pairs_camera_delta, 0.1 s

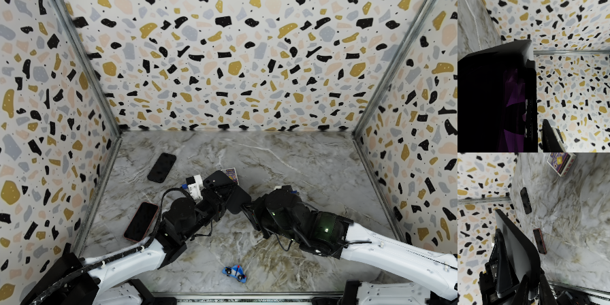R 47 155 713, -60 -9 79, 38 84 39, 11. L 7 108 759, 71 -52 48, 2 -66 -75, 17. Camera 889, 1 -65 -76

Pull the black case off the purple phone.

R: position x=+0 y=-1 z=-2 rotation rx=-0.1 ry=-0.4 rz=+0.2 grip=-11 | L: position x=+0 y=+2 z=+2 rotation rx=-0.5 ry=+0.0 rz=+0.0 grip=+17
